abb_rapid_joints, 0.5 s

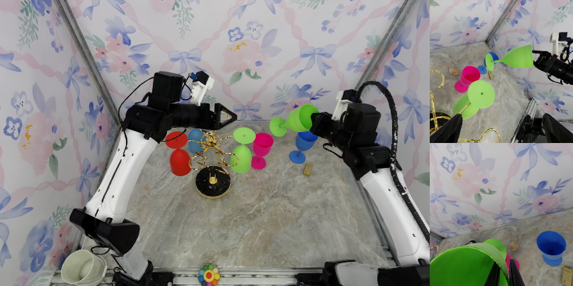R joints 6 75 81 -27 -3 25, 413 -251 379, 92 15 -37, -2 -91 -42, 12. L joints -22 98 121 -55 38 -17, 362 47 432, 38 -83 -41, -61 -56 57, 92. Camera -110 62 902, 62 1 -78, 1 -100 -1
T_ROB_R: MoveAbsJ [6.5,74.8,81.5,-27.1,-3.2,25.3], vmax, fine, tool0;
T_ROB_R: g_MoveTo 11.8;
T_ROB_L: MoveAbsJ [-22.1,97.6,121.2,-54.5,38.4,-17.2], vmax, fine, tool0;
T_ROB_L: g_MoveTo 91.6;

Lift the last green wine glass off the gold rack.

T_ROB_R: MoveAbsJ [11.6,94.0,98.0,-52.9,19.0,30.0], vmax, fine, tool0;
T_ROB_R: g_MoveTo 0.0;
T_ROB_L: MoveAbsJ [-28.0,109.5,138.2,-74.5,24.3,16.7], vmax, fine, tool0;
T_ROB_L: g_MoveTo 92.6;
